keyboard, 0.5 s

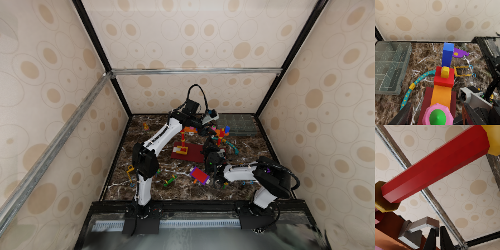R 133 670 460, 9 -2 100, -52 85 7, 3. L 147 597 474, 88 47 -1, -1 -2 -100, 55. Camera 897, 0 76 65, 100 0 0

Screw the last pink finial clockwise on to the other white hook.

R> a1 r1 j1 x3 L> a2 r27 w15 i3 q16 l1
